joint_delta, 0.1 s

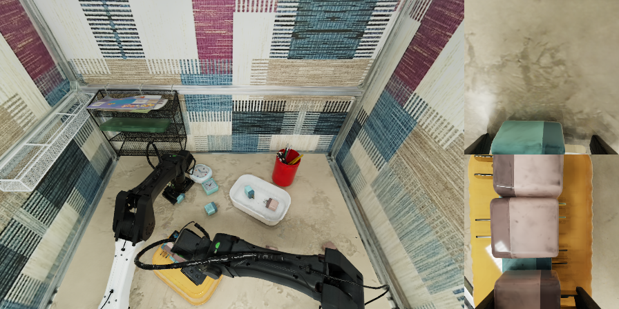R joints 69 102 82 -46 6 11, 174 81 116, 23 33 -92, 83 -56 1, 60. L joints -15 144 129 -73 -8 -71, 483 198 15, 6 12 -99, 83 -56 -2, 85. Camera -44 -18 840, 69 -2 -73, -2 -100 1

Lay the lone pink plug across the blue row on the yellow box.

R501499503505502500459 L498496500499501501499
